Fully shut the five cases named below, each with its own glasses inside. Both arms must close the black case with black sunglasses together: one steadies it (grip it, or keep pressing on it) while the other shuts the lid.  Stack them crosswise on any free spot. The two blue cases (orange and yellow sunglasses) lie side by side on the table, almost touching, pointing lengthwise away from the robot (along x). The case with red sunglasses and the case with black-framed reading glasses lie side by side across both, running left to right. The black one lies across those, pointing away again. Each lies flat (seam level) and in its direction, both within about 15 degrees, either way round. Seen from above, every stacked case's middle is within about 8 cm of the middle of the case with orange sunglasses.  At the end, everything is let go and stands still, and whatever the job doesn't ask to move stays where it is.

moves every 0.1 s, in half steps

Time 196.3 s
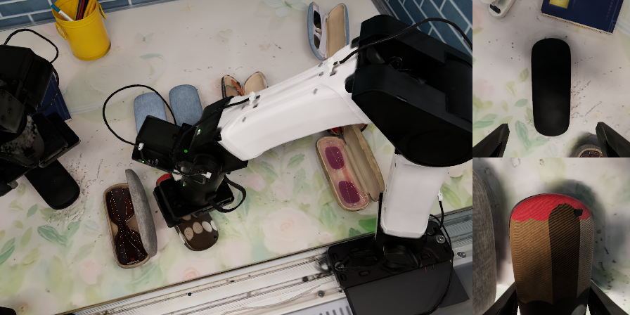C560 R480669320475597496585524548064 L416652338479595523571499570089

R483384512501490502490
R454352528506482510490
R441356547512466511490
R450382560515456506490
R470424565516450496490
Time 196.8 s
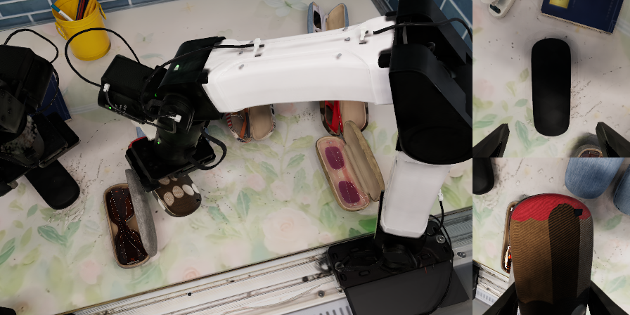C560 R471647328473596498577523559064 L416652338479595523571499570089

R476454564516444492490
R478464563516442492490
R473462566516440496490
R470462571516438500490
R472466573516438500490
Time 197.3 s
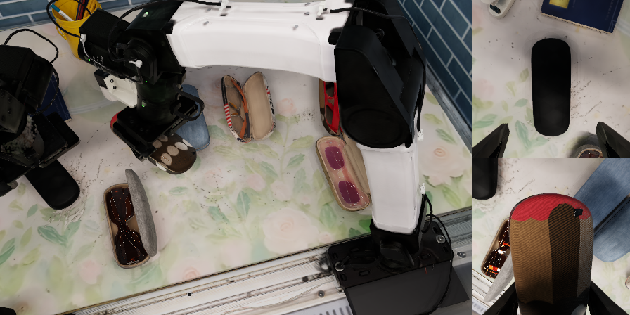C560 R467643342480598500556511582064 L416652338479595523571499570089

R478474573515438499490
R478478573515438498490
R482484574513438499490
R484488574513436499490
R490492574513436499490
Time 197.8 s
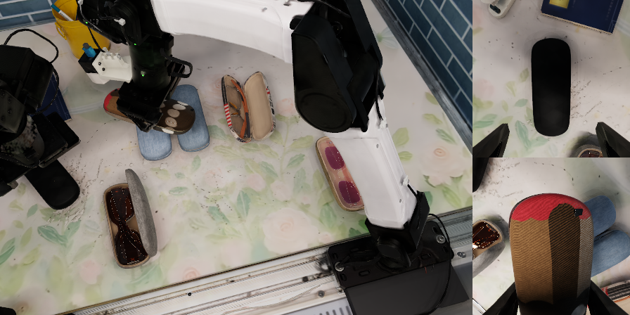C560 R464644358485599501527503596064 L416652338479595523571499570089

R492494574513436499490
R493496568510440500490
R493496560508446500490
R496496549508452502490
R493490527505464503490
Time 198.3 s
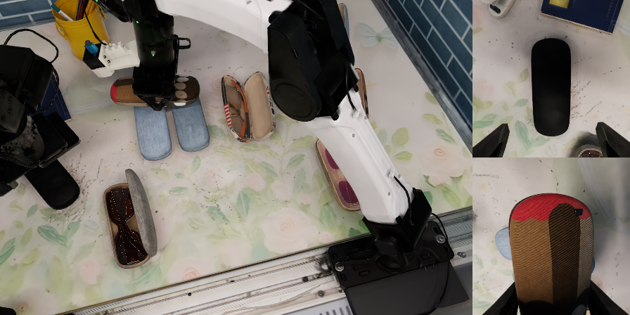C560 R465647372489599503497497600064 L416652338479595523571499570089

R495490521503470505490
R488486522502474507490
R490488524502478507490
R492490525502480507490
R493490521502482507490
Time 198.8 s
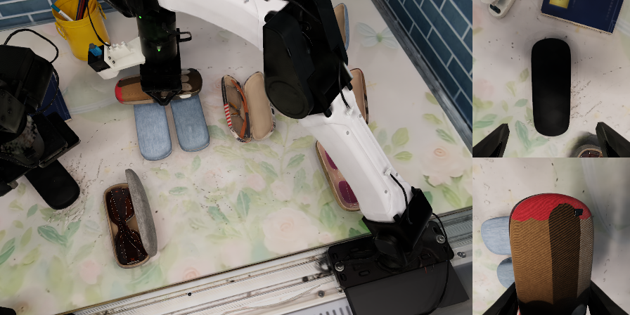C560 R466649376491600503485495599064 L416652338479595523571499570089

R491490520502482509490
R489488520502484509490
R489488520502486509490
R486486515502488509490
R488484507500492508490
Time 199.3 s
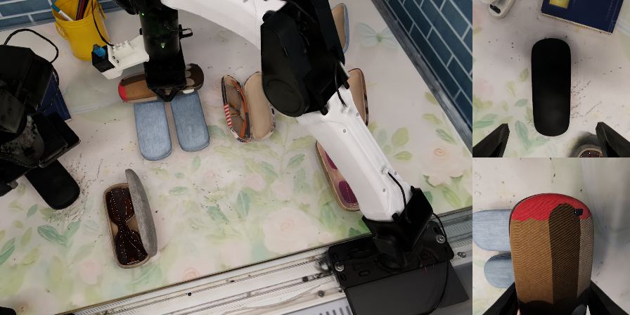C560 R466650379491600504478494597064 L416652338479595523571499570089

R487482503500494508490
R487482503500496508490
R487482503500496510490
R487482503500496510490
R487484503500498508490
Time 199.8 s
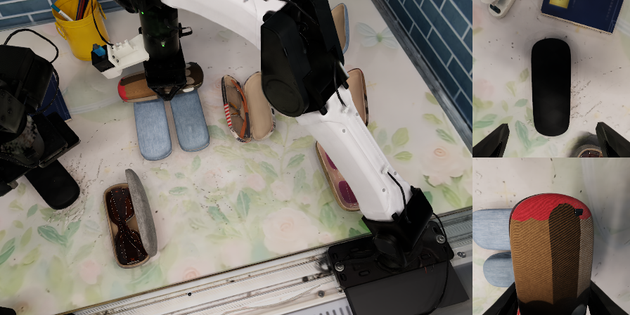C560 R466649379490599504476494597064 L416652338479595523571499570089

R489486501498498508490
R492492498499498506490
R497502495
R501506496
R503506495
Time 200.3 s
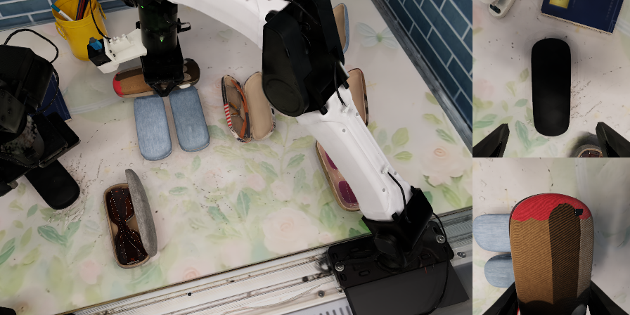C560 R464647379487599504476493597064 L416652338479595523571499570089

R503506497
R505506497
hold
hold
R500496502
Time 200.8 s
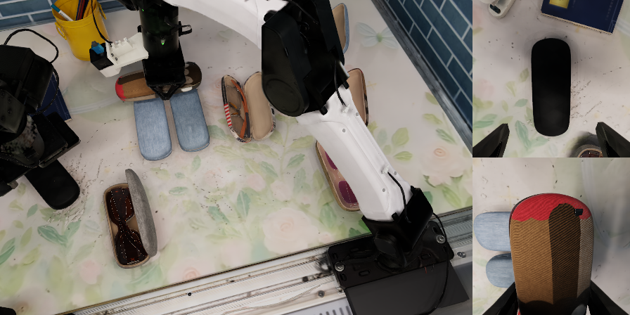C560 R465649379488599502475495597064 L416652338479595523571499570089

R497494503
R497494503
R498504508
R499514512
R499528512
R500538508
R499536506
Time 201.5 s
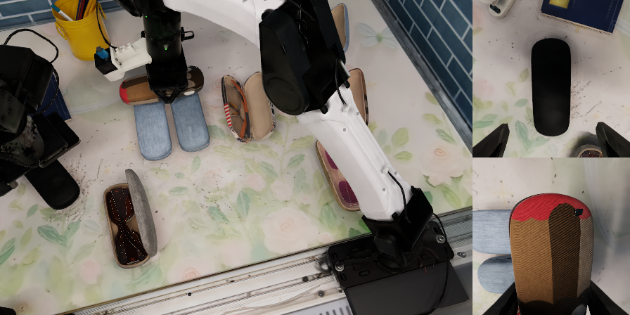C560 R466654380489599502476496597064 L416652338479595523571499570089

R494518507
R492510508
R492508506
R497514503
R498514501
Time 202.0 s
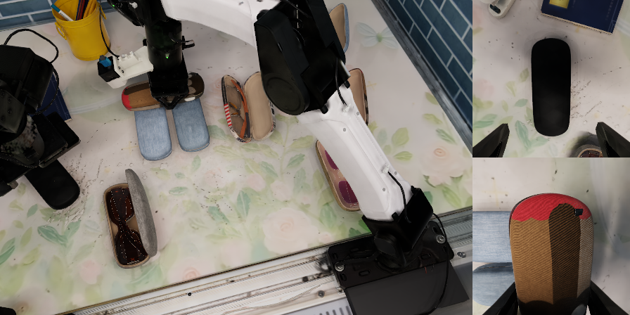C560 R466658380489599502476495597064 L416652338479595523571499570089

R497510503
R495506503
R495500503
R497496503
R497496503
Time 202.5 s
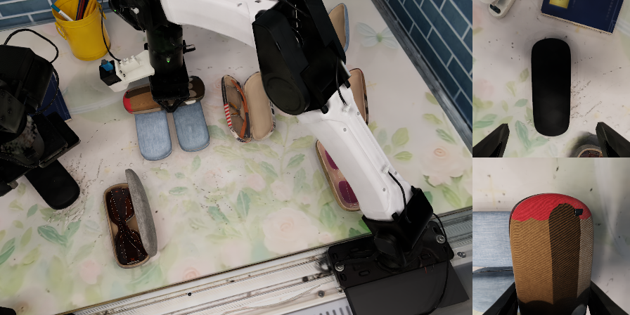C560 R466660380489599502476495597064 L416652338479595523571499570089

R495496503
R495496503
R497496503
R497496503
R497496503
R495496503
R495496503
R497496503
R497496503
R498496501
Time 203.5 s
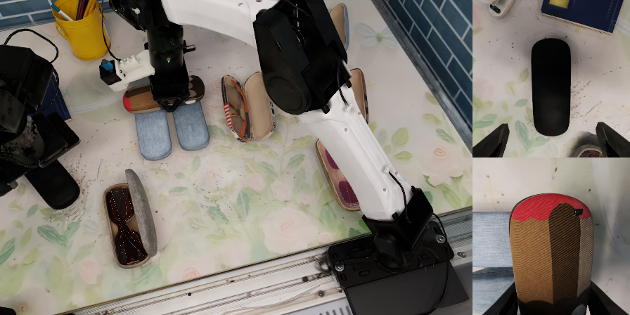C560 R466660380488599503476494597064 L416652338479595523571499570089

R498496501
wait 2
R505498495
R506500493
R508500494
R505498495
R505498495
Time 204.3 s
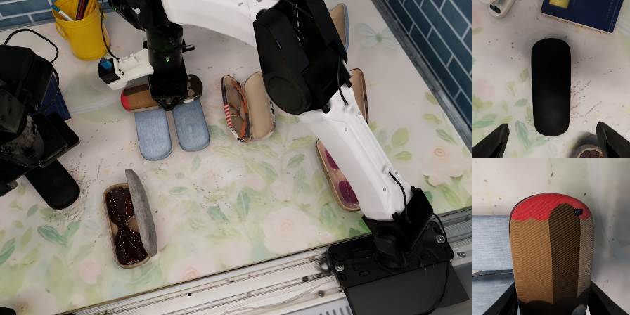C560 R465660381487599504475493597064 L416652338479595523571499570089

R503498497
hold
hold
hold
hold
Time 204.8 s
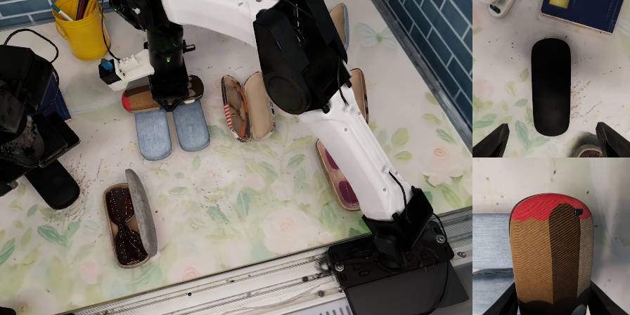C560 R465660380487599503475494597064 L416652338479595523571499570089

R498498501500502500526
R498498501500502500526
R498498501500500500520
hold
hold
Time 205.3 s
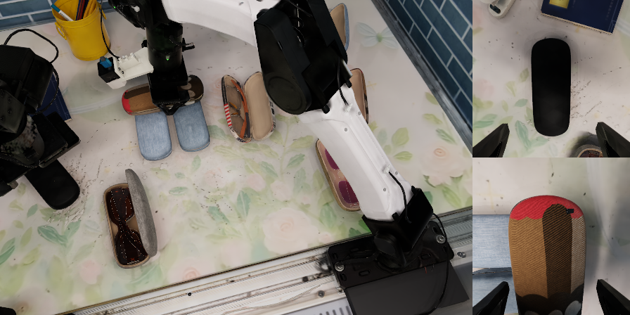C560 R465659381487599503475493597089 L416652338479595523571499570089

R502504500
R502506500
R500506500
R500494498
R500480498
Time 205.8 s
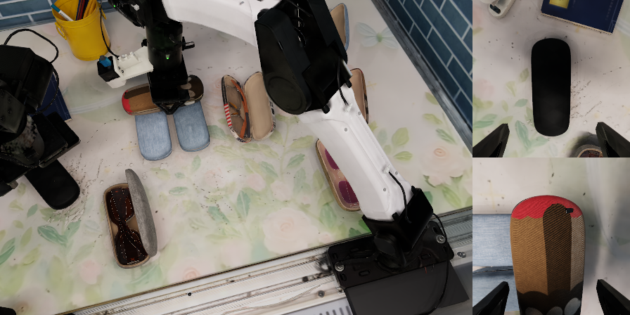C560 R465658381487599503475493597089 L416652338479595523571499570089

R500466498
R503462497
R513462505499506498500
R521464514497512497500
R543478527492522498500
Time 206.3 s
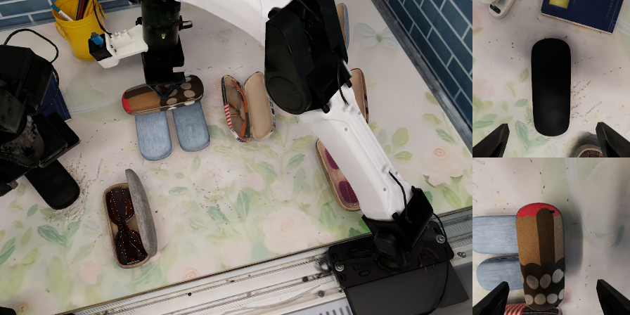C560 R464646382483598506478490597089 L416652338479595523571499570089

R563490545490532500500
R571506545488534499500
R574504541487538501500
R574494533489538503500
R562480526492534506500
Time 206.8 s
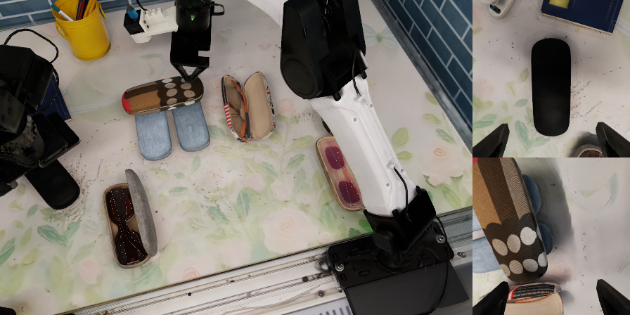C560 R479647392487599503501497600089 L416652338479595523571499570089

R564472526494534509500
R569472528493536511500
R565482520494534509500
R569486521493536511500
R569486519493538511500
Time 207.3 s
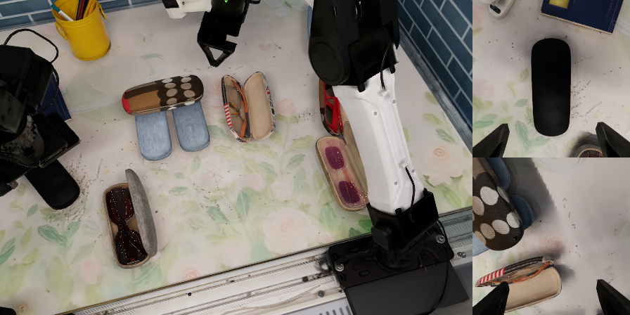C560 R494644398484599502524502597089 L416652338479595523571499570089

R560486517493534511500
R566486516495536511500
R569488513495538511500
R561490505496532509500
R564488508496536509500
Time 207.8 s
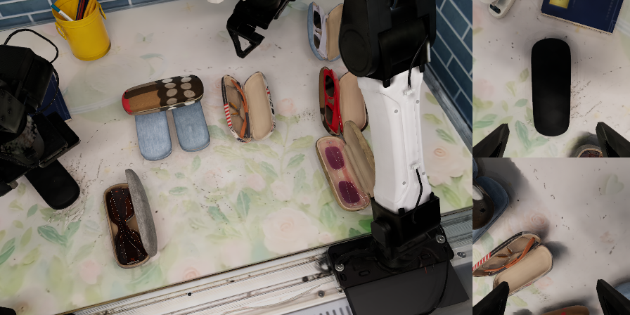C560 R509643401482598502546507589089 L416652338479595523571499570089

R569490505495538511500
R560492500495534511500
R568494498495536511500
R569494496495538511500
R555496493496532509500
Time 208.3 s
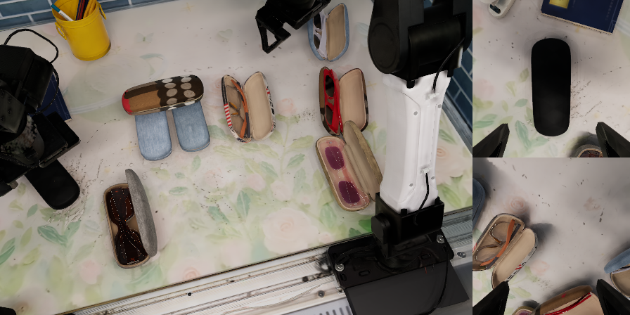C560 R524643401479598502565513575089 L416652338479595523571499570089

R562496491496536509500
R565498487495538511500
R553498484498532510500
R560498484498536510500
R563500480497538512500
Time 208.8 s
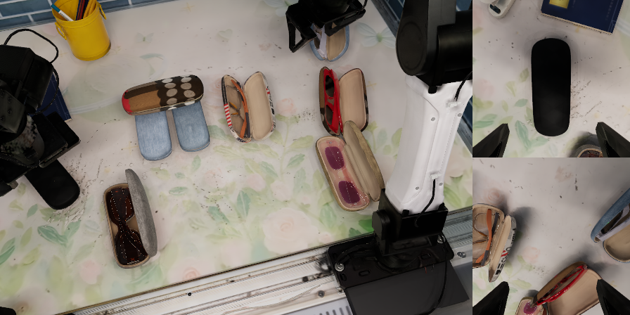C560 R538643399476597504580518557089 L416652338479595523571499570089

R548502481497532512500
R555504479497536512500
R558506473497538512500
R544506474498530510500
R550506471498536510500
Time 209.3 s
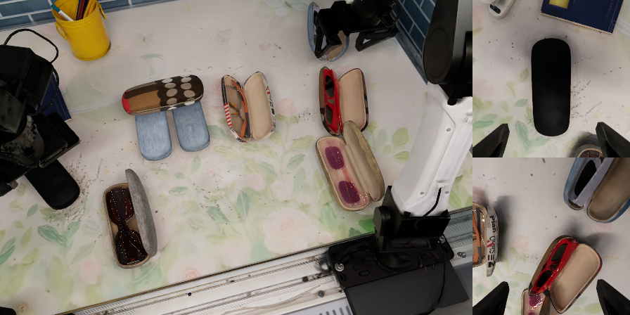C560 R551644393473596506591523535089 L416652338479595523571499570089

R551508469497540512500
R538510470497532512500
R541510469498532510500
R534510471498530510500
R533512467498530510500
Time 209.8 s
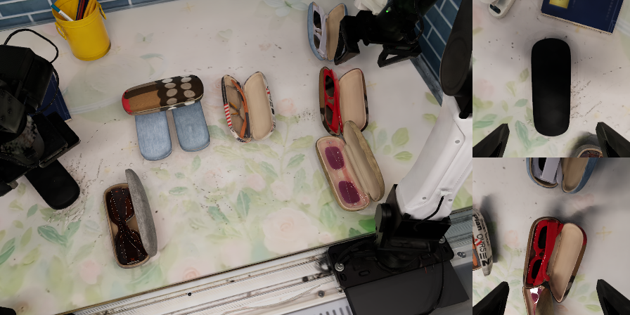C560 R560646387470595508595528514089 L416652338479595523571499570089

R524508477498522508500
R517508482500520508500
R511508482500516508500
R512510478500516508500
R511508480500514506500
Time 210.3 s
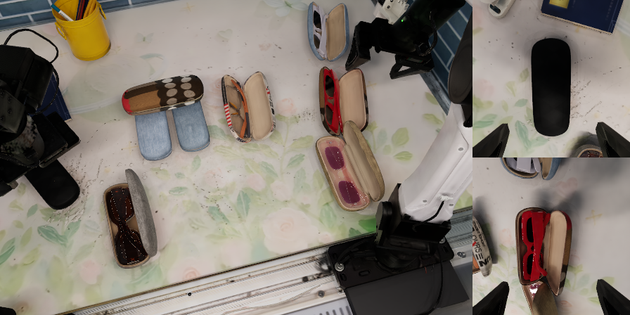C560 R565647383469594510595531502089 L416652338479595523571499570089

R508506483501514504500
R508506485501512504500
R508508485500512506500
R510508484500512506500
R505508487501508504500
